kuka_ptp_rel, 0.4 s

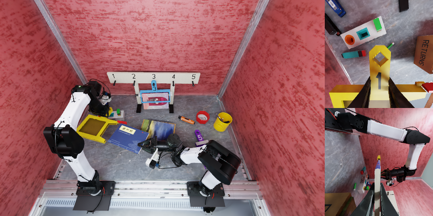R joints 49 90 26 67 -40 -83, 171 53 201, 2 100 2, 7 -2 100, 8. L joints 0 106 106 -82 3 15, 368 298 201, 13 -4 -99, -26 -97 0, 34. Camera -125 -63 881, 63 0 -77, 1 -100 0

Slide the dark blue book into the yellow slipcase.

R: PTP_REL {A1 0.65, A2 1.54, A3 1.30, A4 0.18, A5 0.07, A6 -0.09}
R: GRIP(0.0)
L: GRIP(0.0)
